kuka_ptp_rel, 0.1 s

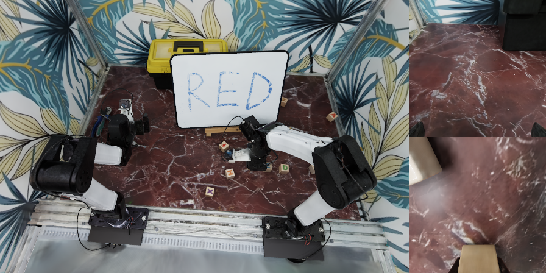R joints 31 94 51 -47 1 -58, 222 -170 22, -1 0 -100, 100 -2 -1, 29. L joints 0 89 20 46 -7 -1, 381 318 85, 91 10 -39, 10 -99 -2, 93. Camera -116 2 841, 49 2 -87, 6 -100 1

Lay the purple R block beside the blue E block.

R: GRIP(0.0)
